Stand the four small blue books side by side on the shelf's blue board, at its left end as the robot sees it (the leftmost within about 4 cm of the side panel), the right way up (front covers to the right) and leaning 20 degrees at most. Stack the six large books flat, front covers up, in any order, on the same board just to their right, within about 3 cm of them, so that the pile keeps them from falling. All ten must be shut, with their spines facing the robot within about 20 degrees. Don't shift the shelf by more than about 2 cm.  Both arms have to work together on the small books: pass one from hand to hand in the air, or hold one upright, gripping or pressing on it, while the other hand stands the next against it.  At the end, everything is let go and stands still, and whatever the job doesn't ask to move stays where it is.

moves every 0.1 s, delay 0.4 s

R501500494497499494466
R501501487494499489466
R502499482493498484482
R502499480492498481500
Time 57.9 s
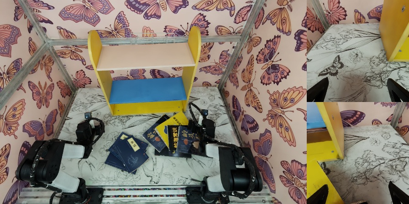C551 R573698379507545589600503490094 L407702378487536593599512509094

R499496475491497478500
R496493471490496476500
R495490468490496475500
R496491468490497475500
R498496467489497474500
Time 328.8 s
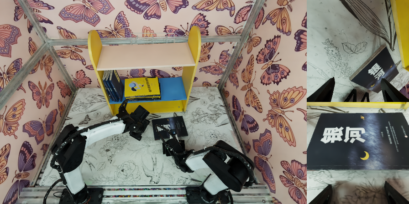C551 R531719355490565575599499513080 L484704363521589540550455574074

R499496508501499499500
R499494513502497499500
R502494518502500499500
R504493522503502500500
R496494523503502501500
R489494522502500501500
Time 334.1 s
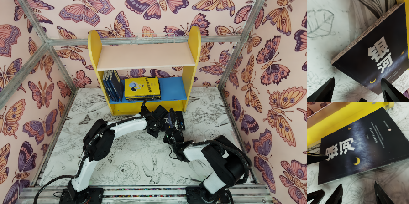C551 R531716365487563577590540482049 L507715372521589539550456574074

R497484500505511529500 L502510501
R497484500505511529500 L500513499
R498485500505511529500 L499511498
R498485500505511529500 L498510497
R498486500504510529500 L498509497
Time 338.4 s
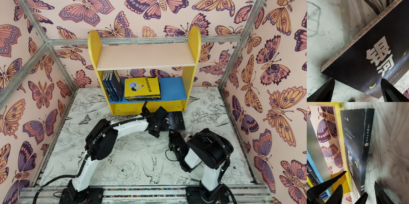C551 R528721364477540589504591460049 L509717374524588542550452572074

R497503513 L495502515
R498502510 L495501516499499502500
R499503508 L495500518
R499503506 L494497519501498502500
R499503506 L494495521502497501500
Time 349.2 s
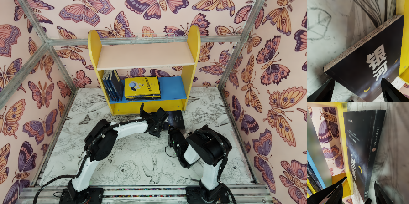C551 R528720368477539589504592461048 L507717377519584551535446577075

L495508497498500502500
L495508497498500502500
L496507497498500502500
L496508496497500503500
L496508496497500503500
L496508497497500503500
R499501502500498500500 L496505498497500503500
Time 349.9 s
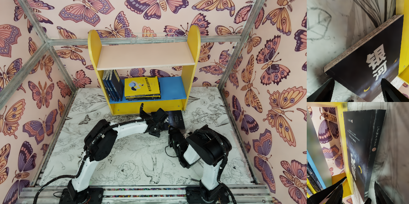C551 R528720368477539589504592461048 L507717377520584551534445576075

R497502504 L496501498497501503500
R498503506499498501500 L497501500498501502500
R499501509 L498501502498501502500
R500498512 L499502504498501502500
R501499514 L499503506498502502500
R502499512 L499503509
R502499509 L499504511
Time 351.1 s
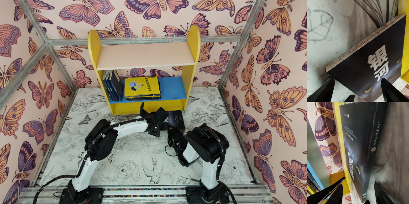C551 R526722370473540588506591460048 L507717377518586548536448578075

R501499503 L498497518502500500500
R500499502 L498495518503499500500
L498492519504499500500
L498489519504499500500
R500500500 L497486520504499500500
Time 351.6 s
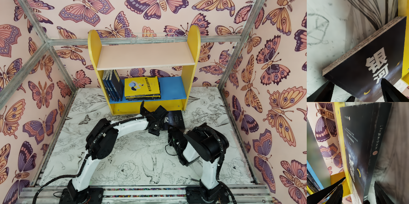C551 R527722371474540588505592460048 L507717378518587546537451579075

R500500501 L497483520505499499500
R499500503 L497480520505499499500
R499500506 L498477521506499498500
R499500508 L499474521507499498500
R500500505 L502474521508499497500
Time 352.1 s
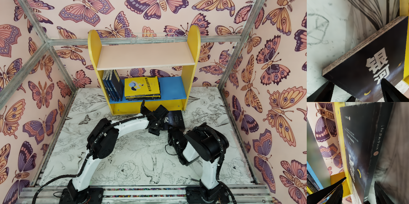C551 R527722371474540588505592460048 L507717378517588544538453580075

R500500506 L503474521508499497500
R500500509 L504474521508499497500
R500499509 L505475521508499496500
R500499509 L506475521509499496500
R500499509 L506476520509500496500
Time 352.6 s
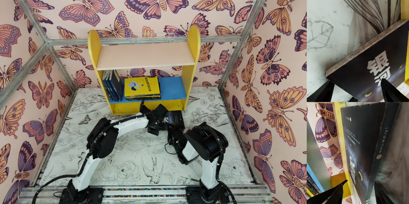C551 R527722372474540588505592460048 L505717378515589542538455581075

R500499509 L506477519509500496500
R500499508 L506478518508499496500
R500499508 L506479518508499495500
R500499507 L506480518508499495500
R500499507 L506481518508499495500
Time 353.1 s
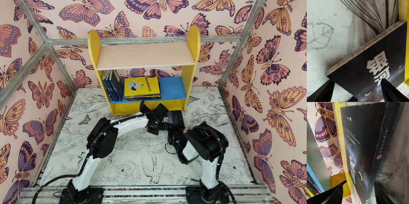C551 R527722373473540588505592460048 L505716378515589542539455581075

R500499507 L506481518508499495500
R500500507 L506482517508499495500
R500499507 L506482517508499495500
R500499506 L506483516507498495500
R499500505 L505484515507498496500
R499499503 L505485513506498496500
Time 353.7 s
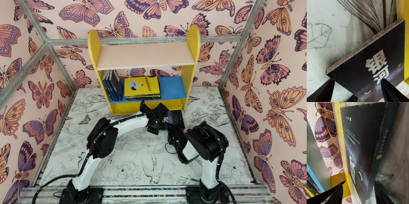C551 R527722373473540588505591460048 L505716378515589542540455580075

R499499502 L504487512506498496500
L504488511506499497500
L504489511506499497500
L504489511506499497500
L504489511506499497500
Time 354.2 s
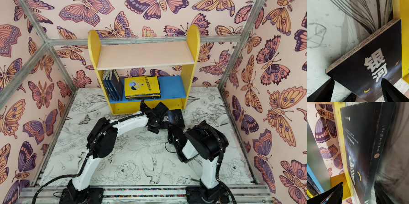C551 R527722375474540588505591460048 L505714380516589544539454580075

L503489511506498497500
L503489510505498497500
L503489510505498497500
L503489510505498497500
L503489510505498497500
L503489510505498497500
R499500502 L503488510505498497500
R499500503 L503487510505498497500
R499500504 L503486510505499497500
R498500504 L503487508505499497500
R500500502 L503488508505499497500
R501500502 L502488508505499497500
L502488508505499497500
L502489508504499498500
L502489508504499498500
L502489507504499498500
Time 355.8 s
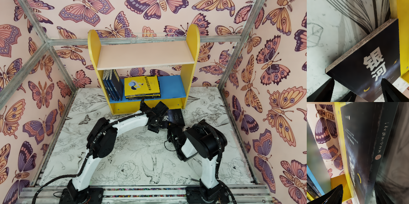C551 R526722377474540588505592460048 L506713380516588544539453579076

R501501497 L502490507504499498500
R500501497 L502491507504499498500
R501501497 L502491507504499497500
R501501497 L502491507504499498500
R501501497 L502491507504499498500
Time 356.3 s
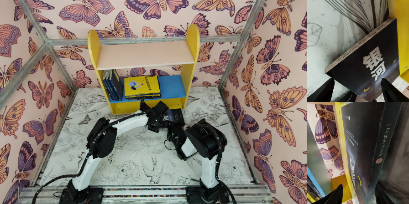C551 R526722378474540588505592460048 L506713380516588544539453579076

R501501497 L502491507504499498500
R501500497 L502491507504499498500
R500500498 L502491507504499497500
L502491507504499497500
L502491507504499498500
L502491507504499498500
R500500501 L502491506504499498500
R500501502 L502490505504499498500
R500500504 L502489504504499498500
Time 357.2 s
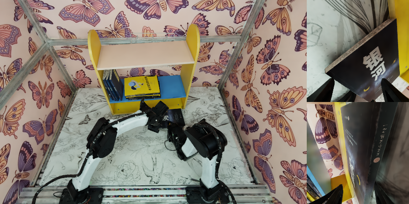C551 R527722377474539588505592460048 L506713380516588544539453579076

R499500505 L502488504504499498500
R499500506 L502487504504499498500
R499500507 L502486504504499498500
R499500507 L502486505504499498500
R499500507 L502486504504499498500
R498500506 L502486504504499498500
R498500506 L502487504504499497500
R498500505 L502487504504499497500
R499501503 L502487504504499498500
L502487504504499498500
L502487504504499497500
L502487504504499497500
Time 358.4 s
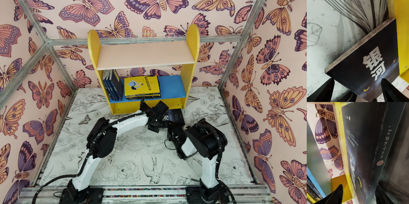C551 R526722379474540588505592460048 L506713380516588544539453579076

L502487504504499498500
L502487504504499498500
L502487504504499497500
L502487504504499498500
L502487504504499498500
L502487504504499498500
R500500501 L503485506505498497500
R499500503 L505484508506498496500
R499500505 L503494503505498496500
R500500506 L500503499505498497500
R500500505 L496500491504499498500
R500500503 L492497484503500499500
R500498503 L481490479502501500500
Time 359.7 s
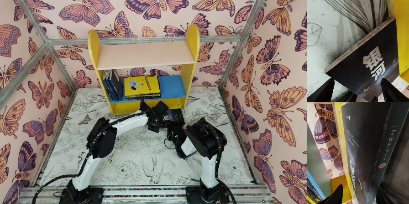C551 R526722380474540588505592460048 L506712380516588544539453579076

R500497501501500500500 L471484474
R500498501 L472490474498502504500
R500499499 L465503465492503506500
R500501498 L463525449485506509500
R500501498 L470543442480508512500
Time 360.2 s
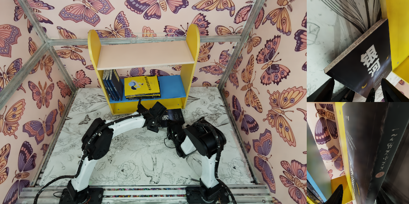C551 R526722381474539588505592460048 L504706381522581554534441574076

R501502497 L468540441480509511500
R501505495499500500486 L465533442480507510500
R501505495499500500486 L470535442480507509500
R501505494499500500492 L471531444480506508500
R501503494 L473535443479507508500
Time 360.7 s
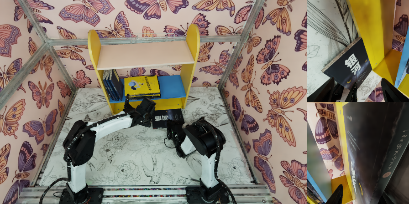C551 R526722381474538588505592461048 L493695383522574563529433568076

R501503494 L478542444478507509500
R502504493 L479542445478507509500
R502504493 L487544447478508508500
R502504494499500500486 L490547447477508509500
R502504494499500499486 L493546450478508508500
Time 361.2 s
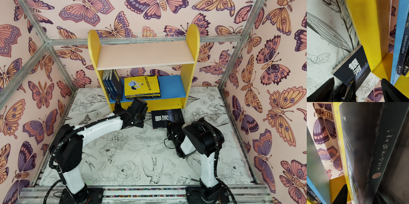C551 R526723381474539588505592461034 L482690380519573565527432568076

R502502495499500500492 L495546450478509508500
R501501495 L496546450478509508500
R502502495 L496545450478509508500
R501502496 L496541455479508507500
R502497496500500499493 L496533461482506506500
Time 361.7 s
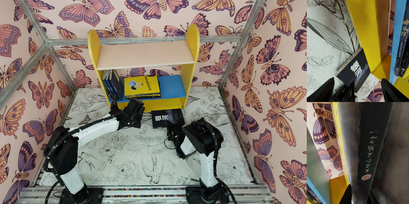C551 R526724380474539588505592461021 L479690379519573565527432568076

R503494495500501499494 L496523469485505505500
R503489495501501499489 L495516477489503505500
R502489495501501499490 L493511485492501504500
R501493495500501498492 L493508490494499504500
R502500494497501498494 L494505494496499503500
